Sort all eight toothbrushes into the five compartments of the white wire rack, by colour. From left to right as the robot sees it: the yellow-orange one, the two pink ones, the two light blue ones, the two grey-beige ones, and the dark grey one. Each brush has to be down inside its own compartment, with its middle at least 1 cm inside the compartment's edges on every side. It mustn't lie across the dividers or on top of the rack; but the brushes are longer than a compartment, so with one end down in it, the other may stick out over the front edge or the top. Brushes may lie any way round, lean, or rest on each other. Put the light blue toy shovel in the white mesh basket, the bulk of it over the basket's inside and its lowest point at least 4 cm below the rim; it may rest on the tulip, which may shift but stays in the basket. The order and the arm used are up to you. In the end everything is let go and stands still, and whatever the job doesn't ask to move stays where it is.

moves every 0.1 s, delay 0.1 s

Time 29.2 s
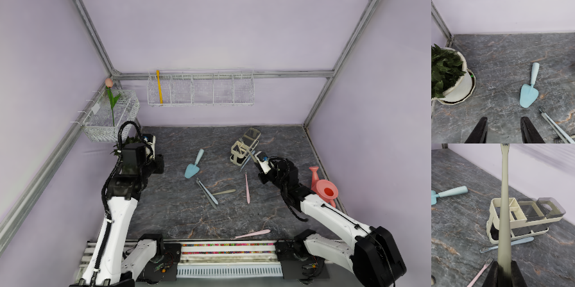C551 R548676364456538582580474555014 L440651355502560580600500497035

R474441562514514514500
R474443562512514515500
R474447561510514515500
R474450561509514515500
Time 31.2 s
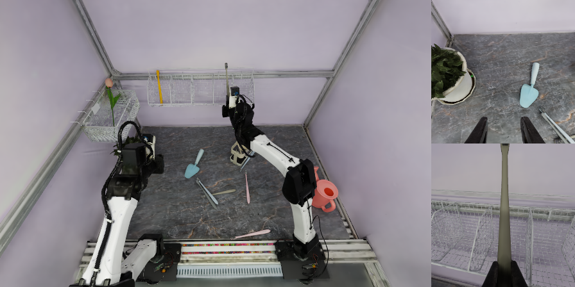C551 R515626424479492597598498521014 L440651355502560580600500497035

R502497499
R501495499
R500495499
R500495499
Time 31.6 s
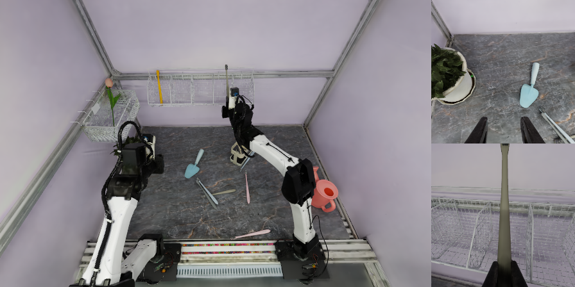C551 R515627425479493598598499520014 L440651355502560580600500497035

R500496499
R500498499
R500498499
R500498499
R500498499
R500498499
R500498499
R500498499
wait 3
R498501506
R496503513501499499500
R492510532
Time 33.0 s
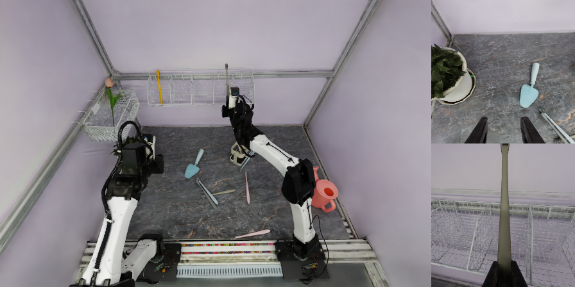C551 R515625425480491598598499520014 L440651355502560580600500497035

R488525549499500497500
R487542551493500495500
R493555546487500493500
R498544530487500494500
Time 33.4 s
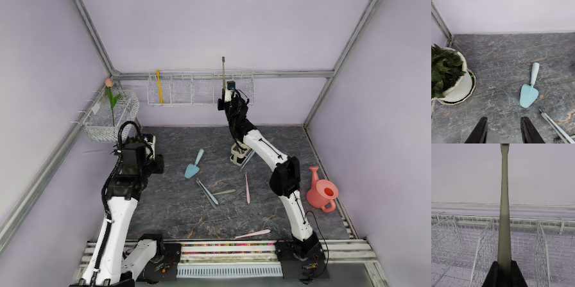C551 R510625436479486597598501521014 L440651355502560580600500497035

R501525518491500496500
R502516509493500498500
R502515507495500499500
R501521507495500498514
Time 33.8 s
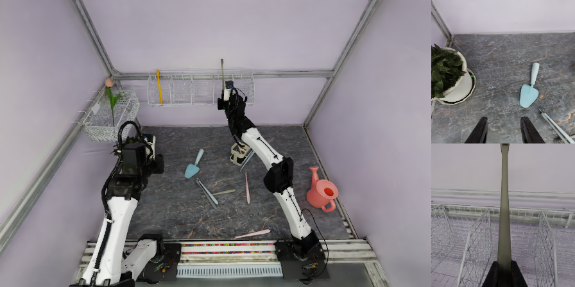C551 R510628440480492598598499520014 L440651355502560580600500497035

R500524508494500498511
R501523508495500498507
R501523508495500498500
R499520507496499498500
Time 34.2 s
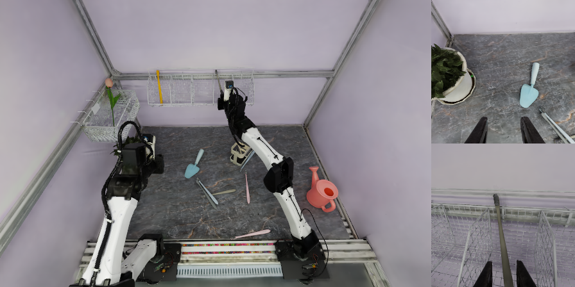C551 R510629440480493598598500520025 L440651355502560580600500497035

R500518507496500498500
R500514505497500498500
R501506502
R501495499
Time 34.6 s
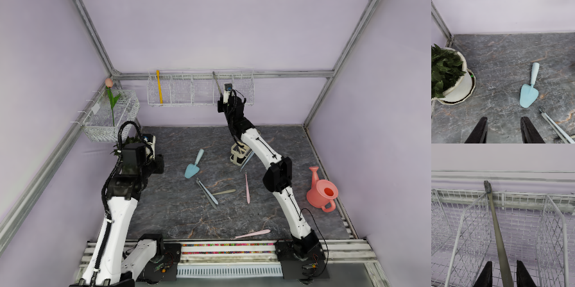C551 R510636442479498598598498520025 L440651355502560580600500497035

R501490497
R501490498
R501490498
R501490498
R501491498
R501491498
R501491498
R501491498
R501492498
R501493498
R501494498
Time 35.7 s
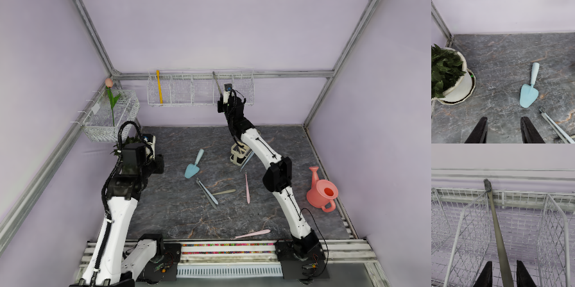C551 R510635442479498598598498521025 L440651355502560580600500497035

R501495498
R501496498
R500497498
R501497499
R501497499
R501497499
R501497499
R501498499
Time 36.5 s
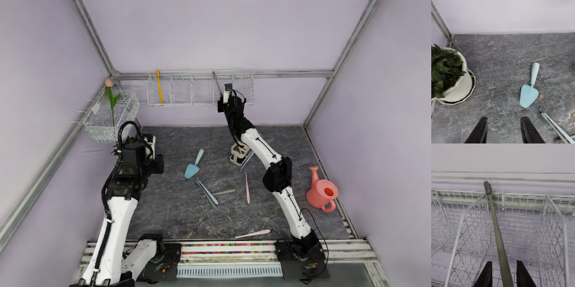C551 R510635442479497598598499521025 L440651355502560580600500497035

hold
hold
R500503500
R500505501
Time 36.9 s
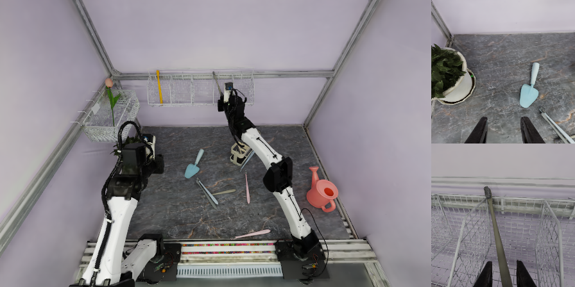C551 R510633442479496598598499521025 L440651355502560580600500497035

R500505501
R499504501
R499504501
R500503501
R503490494500500501500
R505477487502501501500
R509458471504500503500
R513439457506500504500
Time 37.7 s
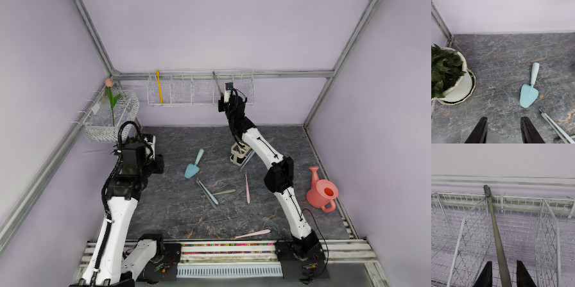C551 R511633441479498598598498521025 L440651355502560580600500497035

R522450442504499503511 L506504500498500498500
R525466432502498501511 L512508500497499496500
R535501434494497497506 L530519501492502493500
R542525444488496494500 L545529501488504491500
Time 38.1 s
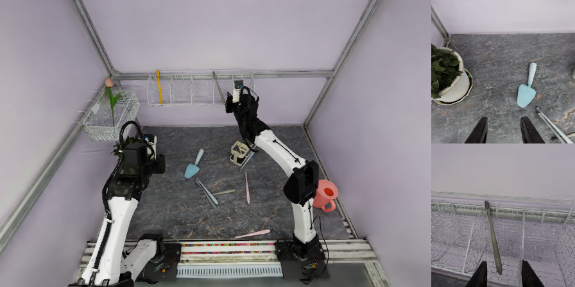C551 R520620421478499598598498522035 L443652355505560580600498495035

R548539451484497492500 L559539502484505492500
R552546453481498491500 L565545502481504493500
R555545452479499492500 L568546501481503495500
R554543449479499493500 L566546502481500497500
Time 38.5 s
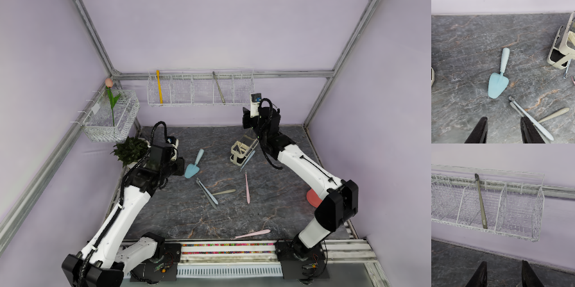C551 R538628402478514597597494523035 L465663355519571568598489484035

R553542447478500494500 L566541502483498499500
R553545446477501495500 L567536504486496500500
R552547446476502496500 L567532505488494502500
R552549445475504497500 L566533504489492504500
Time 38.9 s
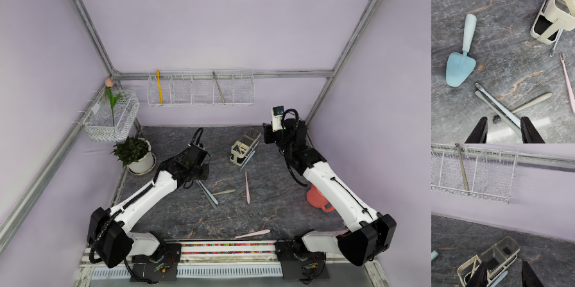C551 R559634384483530594598493520035 L489679354521584550597487481035

R552548445474506499500 L564535503489490507500
R552547445474508501500 L561539500489489510500
R549542450477510503500 L557541498489488513500
R546539455479512504500 L553543496490487515500
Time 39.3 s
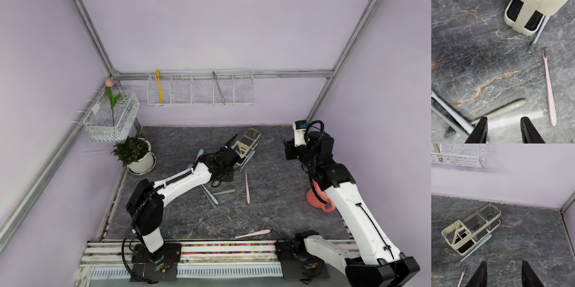C551 R579642367493546589599495511035 L514691355516590541598489485035

R533530470484510504500 L549540496492488515500
R523522483489507504500 L544537496494489515500
R509518494492503503500 L532527498496492512500
R501515499493500503500 L523520500498495509500
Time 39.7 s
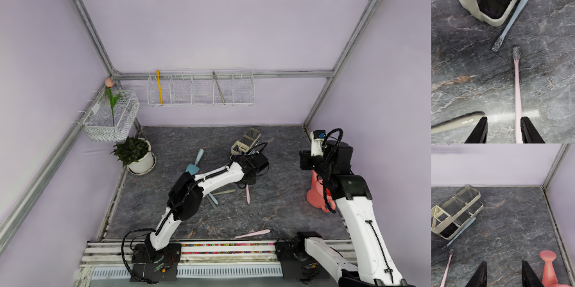C551 R592646357503554584600498498035 L538703356507593536600495492035

R497512501494499502500 L503513498499496508500
R498511502495499502500 L492508498499497508500
R498510503496500502500 L486508496498497509500
R498509503496500502500 L487508496498498508500
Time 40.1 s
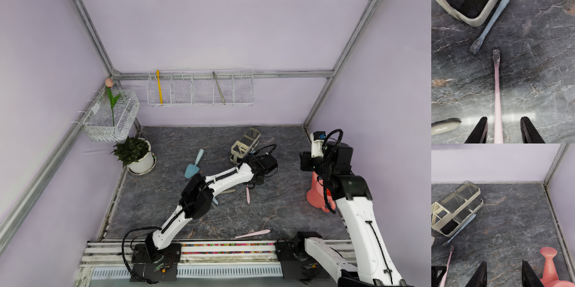C551 R592648356502556583600498498035 L544705357506593537600496495035

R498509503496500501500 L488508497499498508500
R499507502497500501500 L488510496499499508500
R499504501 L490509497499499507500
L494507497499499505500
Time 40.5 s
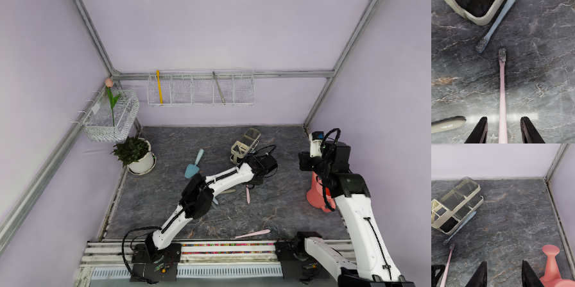C551 R592650357502558581600499498035 L542705357503593536600498496035

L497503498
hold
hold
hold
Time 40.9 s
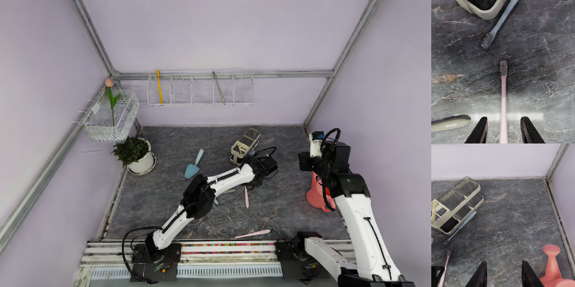C551 R592650357502558581600500498035 L541707356498594535600503497035

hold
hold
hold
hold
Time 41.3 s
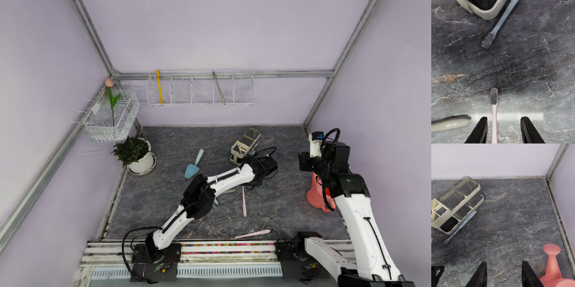C551 R592650357502559581600500498035 L541707356498594535600504497035

hold
L503497495502499496500
L505495491503498493500
L500502473503499493500
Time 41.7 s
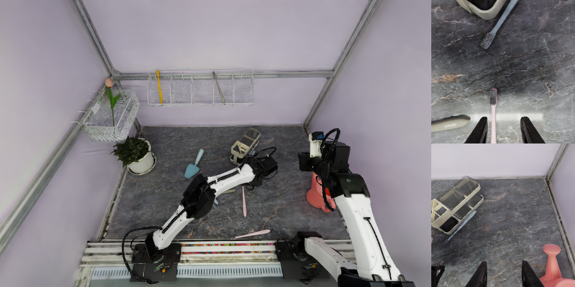C551 R592650357502559581600500498035 L541708356498594535600503497035

L496501460503500493500
L495503461503501494500
L497506470503501494500
L499510486503500495500
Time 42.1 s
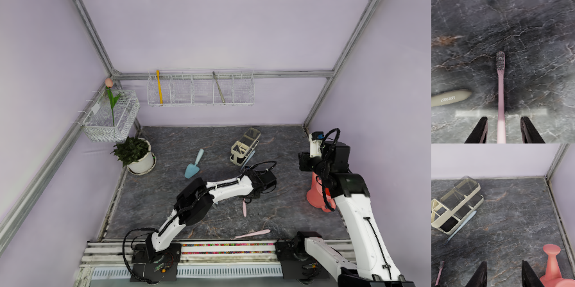C551 R592650357502559581600500498035 L538714342498594535600504495035

L497513494502499497500
L499510500502499497500
L499509501502499497500
L497509500501499499500
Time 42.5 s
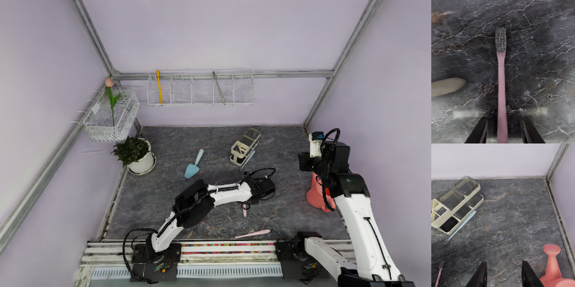C551 R592650357502559581600500498035 L537719339499594535600503495035

L495508499
L495505500500500500495
L495505499500500501495
L495503499500500501492
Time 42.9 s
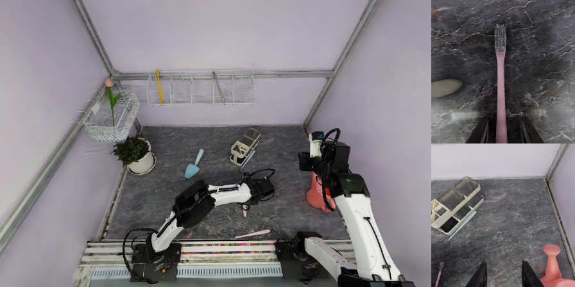C551 R592650357502559581600500498035 L537720339500593536600502496032

L494503499500500501492
L494503499500500501492
L494503499500500501492
L494503499500500502492
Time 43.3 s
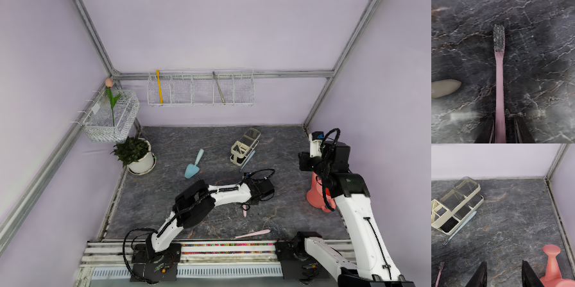C551 R592650357502558581600500498035 L537720339500593536600501496021

L493503499499500502492
L494503499499500502492
L495503498499500502494
L497503497498500501495
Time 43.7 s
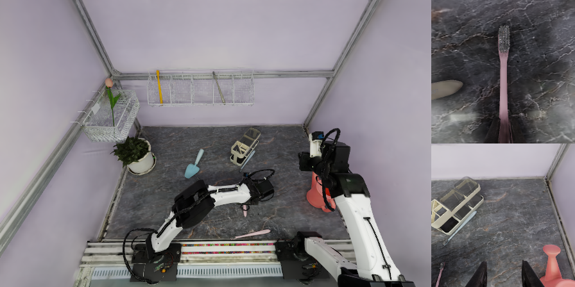C551 R592650357502558581600500498035 L537720339500593537600501496010

L498503498498500501495
L498503498499500501495
L499503497499501501495
L494496496498501503506
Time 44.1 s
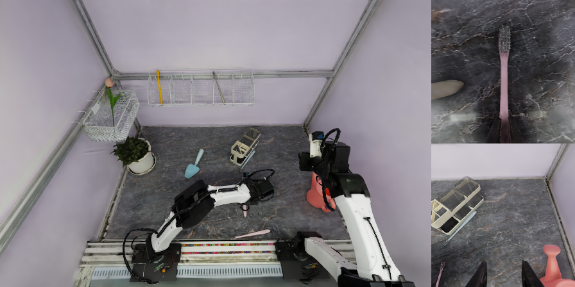C551 R592650357502558581600500498035 L537720339500593537600501496009

L490490495497500505500
L490475494497500505500
L492460495497500504500
L503454500500500498500
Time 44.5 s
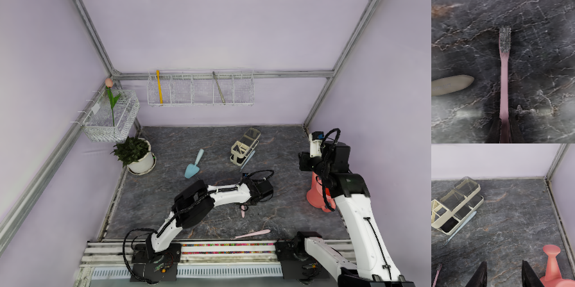C551 R592650357502558581600500498035 L533720337494594534600508495009

L515452506503500492500
L516461507504500491500
L514469507503500492500
L512475506503500493500
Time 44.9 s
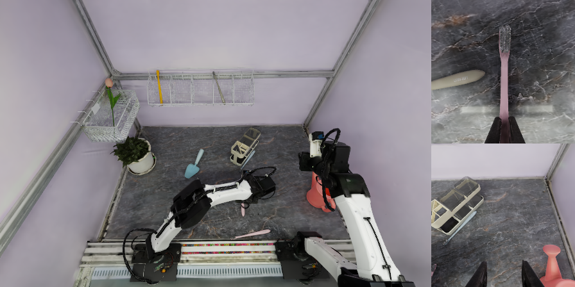C551 R592650357502558581600500498035 L533713337494594533600509495009

L512477505503500493500
L513477506504500492500
L514477506504500492500
L512478506503500492500
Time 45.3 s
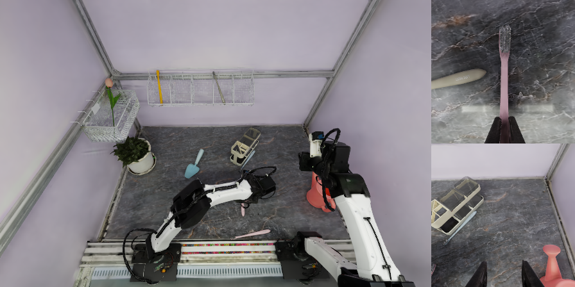C551 R592650357502558581600500498035 L533712337494594533600508495009

L509483505503500494500
L504492503501500497500
L502500501
L501504501
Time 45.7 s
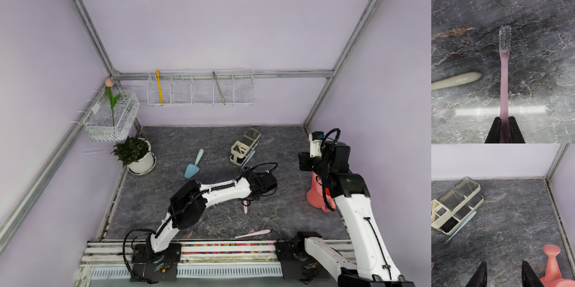C551 R592650357502558581600500498035 L536706338499593536600503495009

L501504500
L501504500
L501504500
L501504500
L501504500
L500504500
L500504500
L500503500
L499495505502501498500
L499488511503503495500
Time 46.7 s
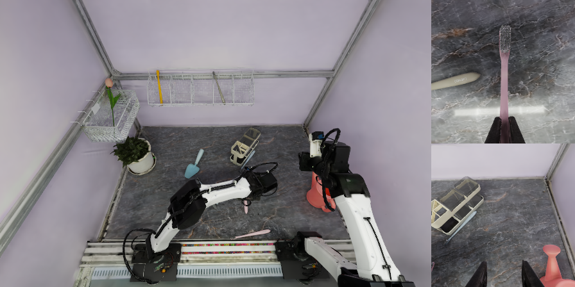C551 R592650357502558581600500498035 L536706338500593536600502495009

L489472523506504491500
L476458534509504488500
L463441545513503486500
L459432551516503484500
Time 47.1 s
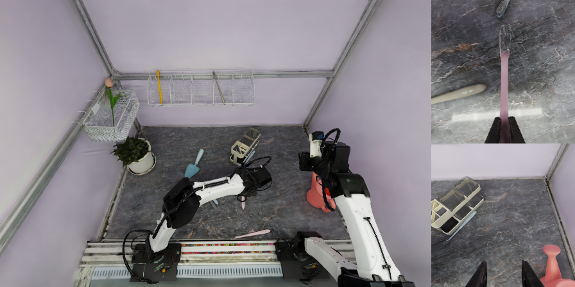C551 R592650357502558581600500498035 L532702345506592539600496493009

L458434552518503486500
L458440551519503489500
L459444550520503491500
L459444549521503493500
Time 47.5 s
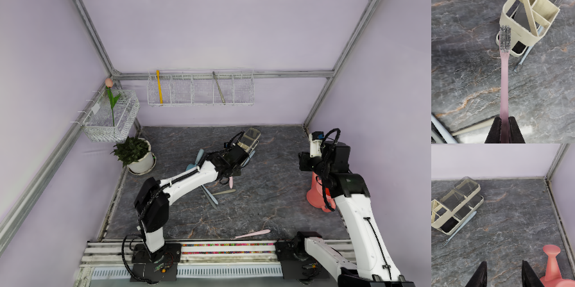C551 R592650357502558581600500498035 L517682362518582554598483494009

L458441549523503494500
L458438550525502495500
L458437550527502497500
L459436550529501499500
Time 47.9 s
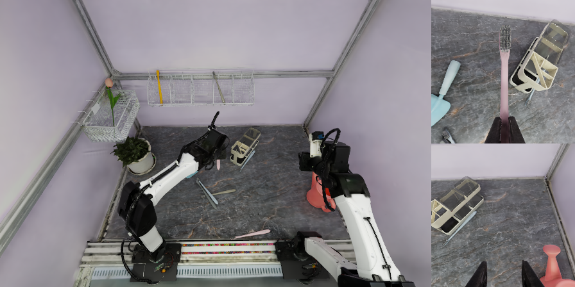C551 R592650357502558581600500498035 L502666379520569569597479492009

L459433550530500501500
L459429550532500502500
L458421550533499504500
L457414551535499505500
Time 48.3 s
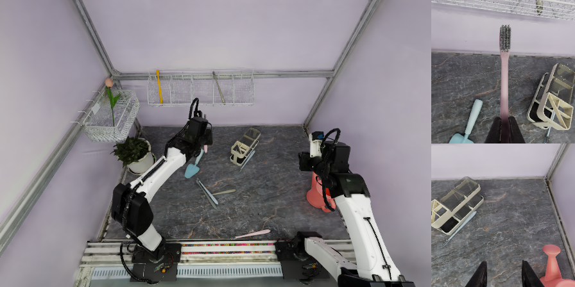C551 R592650357502558581600500498035 L488656393517556581598483491009

L458413551536498507500
L458422551535497509500
L459432551532496512500
L458434550530495513500
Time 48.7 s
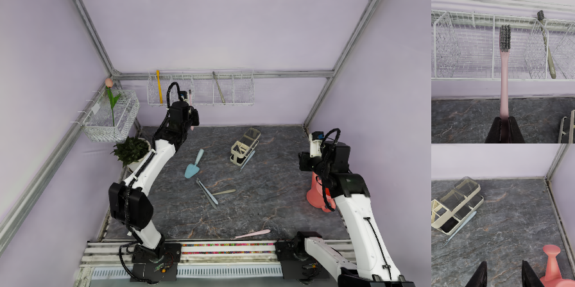C551 R592650357502558581600500498035 L470632411508527596600493494009

L462439551528495512500
L466445552525496510500
L479464555519498507500
L490483558514500503500
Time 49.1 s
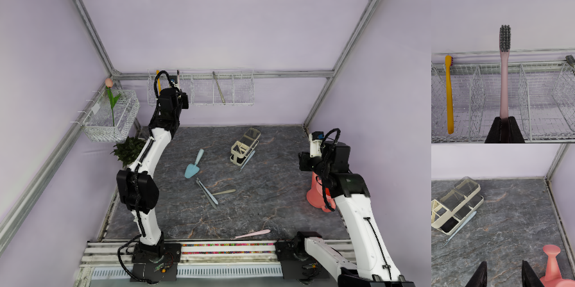C551 R592650357502558581600500498035 L457619430499506600600505501009

L498501547508501502500
L501511536504502501500
L500513522501502501500
L498510515501501501500
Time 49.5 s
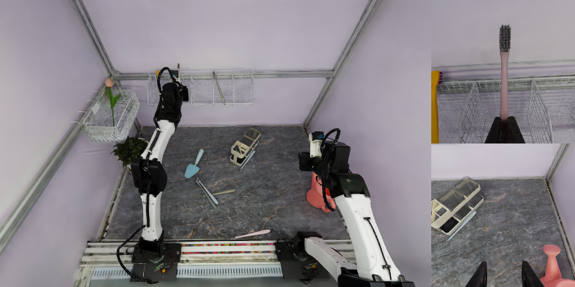C551 R592650357502558581600500498035 L456622446499501600600506501009

L497512513499501502500
L498517514498501502500
L498518514
L498519513498501501500
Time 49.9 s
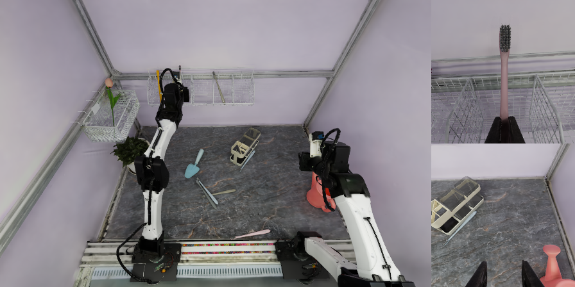C551 R592650357502558581600500498035 L456627450499503600600507501009

L498511509
L498501505
L497498502501500501514
L497498502501500501512
